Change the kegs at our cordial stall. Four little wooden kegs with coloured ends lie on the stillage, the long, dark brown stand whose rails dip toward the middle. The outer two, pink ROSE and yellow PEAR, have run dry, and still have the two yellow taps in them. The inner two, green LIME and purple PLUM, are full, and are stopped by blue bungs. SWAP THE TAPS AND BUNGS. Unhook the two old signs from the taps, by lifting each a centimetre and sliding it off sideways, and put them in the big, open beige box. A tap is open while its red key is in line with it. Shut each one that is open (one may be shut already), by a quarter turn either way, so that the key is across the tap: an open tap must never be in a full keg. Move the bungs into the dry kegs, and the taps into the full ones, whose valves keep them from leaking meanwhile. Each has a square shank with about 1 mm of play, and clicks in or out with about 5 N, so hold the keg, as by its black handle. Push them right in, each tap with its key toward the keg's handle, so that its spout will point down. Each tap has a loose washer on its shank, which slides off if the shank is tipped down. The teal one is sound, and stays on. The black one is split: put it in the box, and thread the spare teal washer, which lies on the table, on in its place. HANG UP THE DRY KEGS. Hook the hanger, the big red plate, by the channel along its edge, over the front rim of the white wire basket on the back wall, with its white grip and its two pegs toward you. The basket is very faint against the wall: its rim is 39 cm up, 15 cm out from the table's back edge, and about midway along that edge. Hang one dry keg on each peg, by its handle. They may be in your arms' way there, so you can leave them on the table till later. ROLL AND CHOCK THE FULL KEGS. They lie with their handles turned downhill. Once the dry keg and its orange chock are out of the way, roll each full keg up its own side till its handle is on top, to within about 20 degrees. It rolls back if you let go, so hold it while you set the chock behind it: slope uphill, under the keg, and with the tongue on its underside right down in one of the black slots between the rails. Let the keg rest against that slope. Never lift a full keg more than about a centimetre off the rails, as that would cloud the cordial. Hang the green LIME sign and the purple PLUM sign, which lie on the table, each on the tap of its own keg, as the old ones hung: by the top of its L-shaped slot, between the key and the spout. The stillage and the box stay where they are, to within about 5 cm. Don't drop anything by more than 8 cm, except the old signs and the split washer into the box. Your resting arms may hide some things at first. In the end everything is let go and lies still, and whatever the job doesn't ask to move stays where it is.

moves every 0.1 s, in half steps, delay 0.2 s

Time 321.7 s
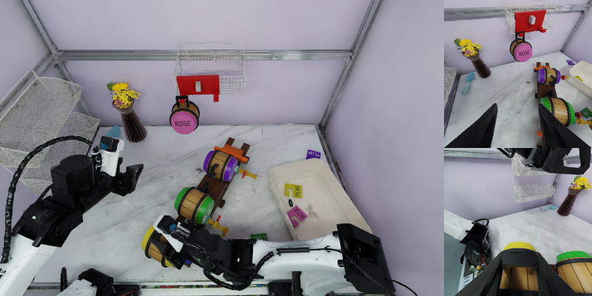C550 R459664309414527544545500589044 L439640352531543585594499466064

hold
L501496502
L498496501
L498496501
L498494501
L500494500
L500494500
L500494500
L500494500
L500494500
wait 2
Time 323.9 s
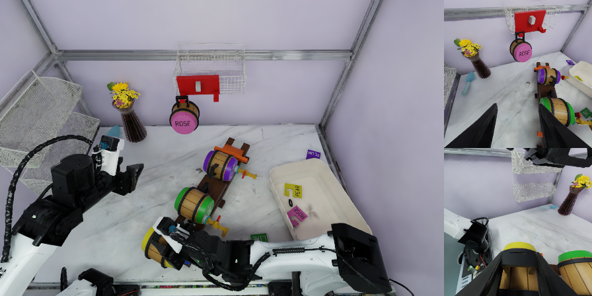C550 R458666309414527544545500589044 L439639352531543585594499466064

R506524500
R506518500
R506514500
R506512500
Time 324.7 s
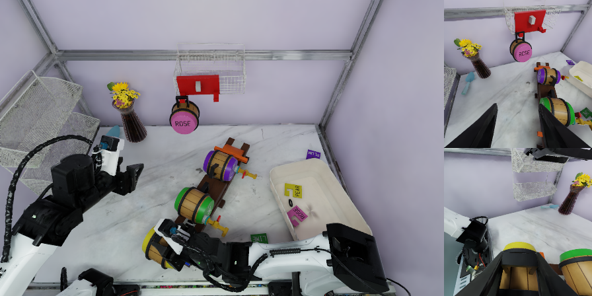C550 R458669309414526544546500589044 L439639352531543585594499466064

R504508499
R504508499
R504508499
R502508499
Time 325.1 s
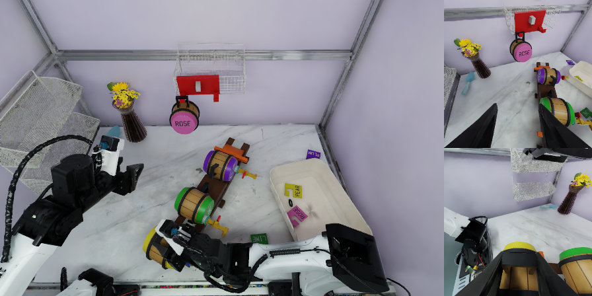C550 R459669309414525545546500589044 L439639352531543585594499466064

R502508499
R503508501
R502508499
R502508499
R502508499
R502508499
R502508499
R502508499
R502508499
R502508499
R502508499
R502506499
R502506499
R502506499501500497525
R502506499501500497525
R502506499499500498522
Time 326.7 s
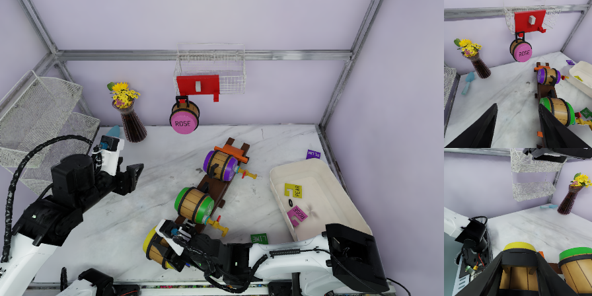C550 R459669309414525545546500589045 L439639352531543585594499466064

hold
hold
hold
R523490486
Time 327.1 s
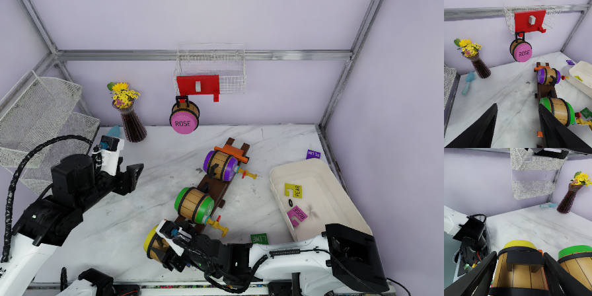C550 R459670309415527545547499588068 L439639352531543585594499466064

R548482474
R571474492499500498470
R578470519497502497470
R561484533498504492485
R552498548495502485500 L523518505498502501471
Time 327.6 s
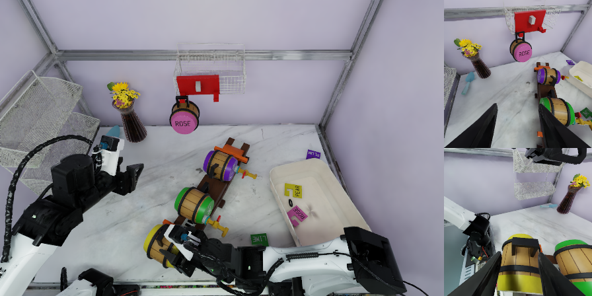C550 R467666306414525544545499589046 L439639352531543585594499466064

R545506553493496479500 L544534511494504502471
R546496563493496479500 L562550516491504505484
R530480539496492489500 L544546517493500504500
R523466532497488490500 L540546519493496504500
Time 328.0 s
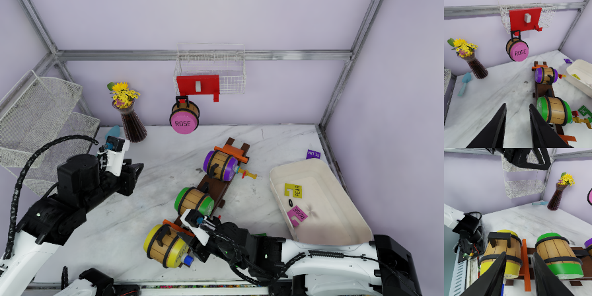C550 R477665316418531548550498586038 L444641352534545583593500462035

R528466539496488489500 L542546520492496502500
R536460553494490489500 L557546519494498502500
R526466536496492493500 L540538519
R526468527496488493500 L540542519496496501500
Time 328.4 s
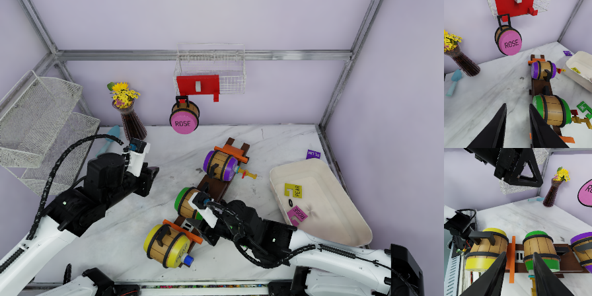C550 R483661325420537548550497586038 L453649354534552578591500460034

R528468533495488491500 L544542517496496501500
R538458553496490489500 L559550519492498502500
R526466540498492492500 L543544515494498502500
R524476534495488491500 L541540516496496501500
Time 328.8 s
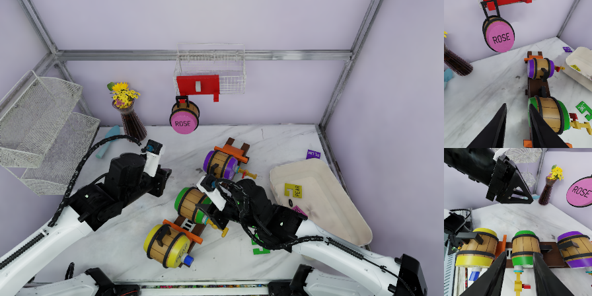C550 R490655335423541548551497586038 L462657357534557575591501458034

R530484539492488488500 L546532519497496499500
R539474555494490487500 L561542520494500502500
R528474539495490491500 L547532516
R528482533495488491500 L548524518497498499500
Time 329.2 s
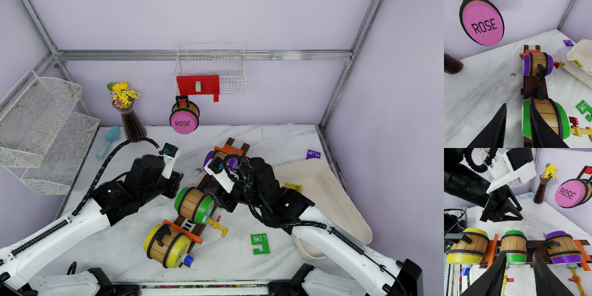C550 R495652342425546547551496586038 L469664358533561571590501457034

R532490540492488490500 L552518519499498498500
R540488556492490490500 L564528523497500499500
R531488543496490493500 L548526518
R529498537496488493500 L547528516497498499500
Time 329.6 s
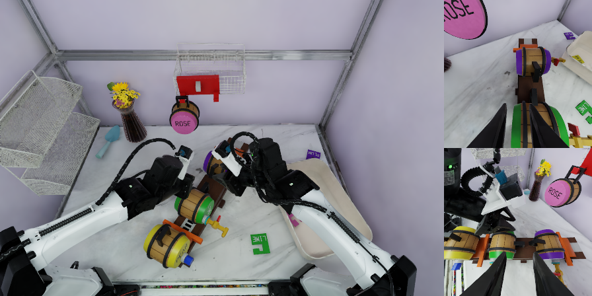C550 R501649352427551546551495586038 L477671360533566568589501455034

R532506540495488491500 L552526517497498499500
R540508558494490489500 L568532520496500499500
R531506544496492493500 L549530515
R527516537496490493500 L527516510
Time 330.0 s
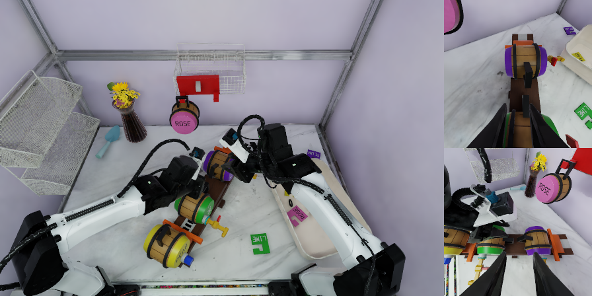C550 R507650361430556545550494586038 L486677362533569564589500454034

R529526537496490495500 L508500506
R536532553496492493500 L506492504
R529524543497494497500 L506494504
R525528538497492497500 L505494503
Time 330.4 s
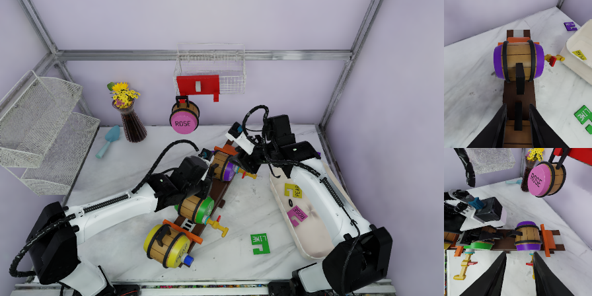C550 R513654369433561543549492587038 L490680363533571562588500453034

R523534537497492499500 L505494503
R531544549497494497500 L503494503
R523536539497494499500 L503496503
R519536540500494500500
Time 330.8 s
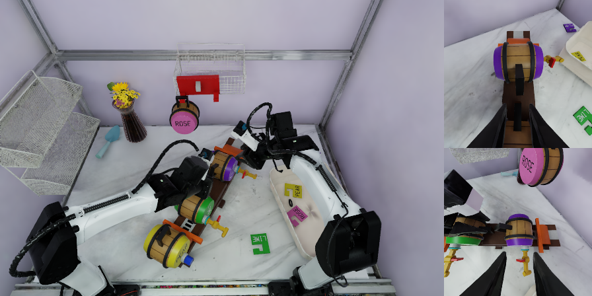C550 R518661376436565541548492587038 L490680363533570563589500454034

R519536540504494501500
R524550549504494499500
R519544540 L499504498
R518552536500496500500
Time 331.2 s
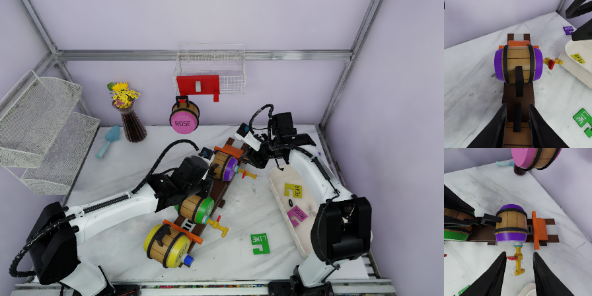C550 R522669381438568540548492587038 L490679364533569564589500454034

R519558534500496500500 L499504498
R523570537 L500504500
R520564529 L498504501
R516556524496496501500
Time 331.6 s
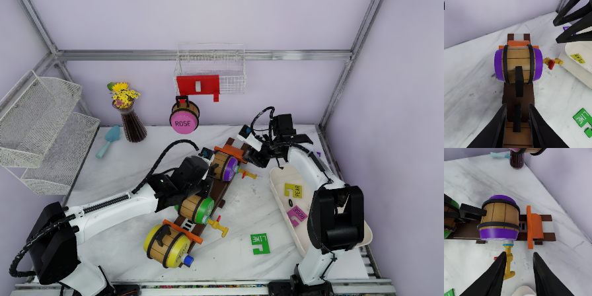C550 R526679388441570540547490588038 L490679364533569564589500454034

R511542522
R511540522
R511536520
R509532516499498504500
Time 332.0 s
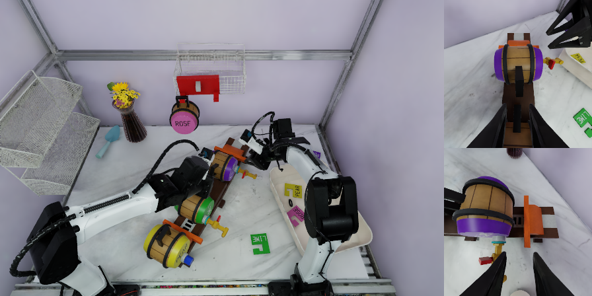C550 R528686391442571539547490588038 L491679364533569564589500454034

R508528510
R506528506
R506528506495498504500
R508530506495498504500
